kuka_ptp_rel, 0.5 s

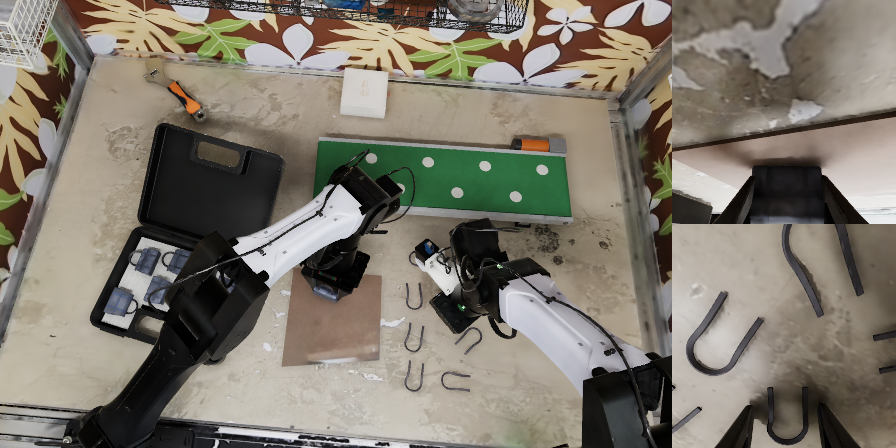R joints 18 96 49 -37 -3 -24, 269 -199 15, 9 9 -99, 68 -74 0, 46. L joints -43 143 120 -87 10 -25, 277 18 24, -37 12 -92, -30 -95 -1, 44. Camera 62 -3 875, 37 2 -93, 8 -100 1

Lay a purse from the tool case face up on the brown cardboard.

R: GRIP(45.6)
L: PTP_REL {A1 -1.39, A2 -11.01, A3 -14.07, A4 14.55, A5 -4.36, A6 -3.67}
L: GRIP(33.3)
